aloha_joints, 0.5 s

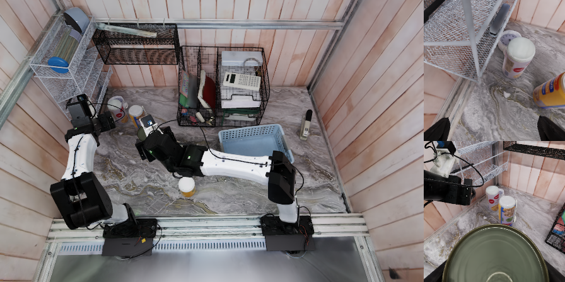R joints 74 110 98 -13 34 16, 249 202 281, 74 56 -36, 59 -81 -4, 75. L joints 21 78 60 -23 1 0, 376 444 197, 71 26 -66, 35 -94 0, 87. Camera -189 0 948, 53 -2 -85, -2 -100 1
[0.364, 1.365, 1.055, -0.402, 0.013, -0.006, 1.00, 1.289, 1.926, 1.717, -0.221, 0.586, 0.284, 0.86]

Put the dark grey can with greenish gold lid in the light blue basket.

[0.364, 1.365, 1.055, -0.402, 0.013, -0.006, 1.00, 1.250, 1.797, 1.545, -0.292, 0.749, 0.418, 0.67]
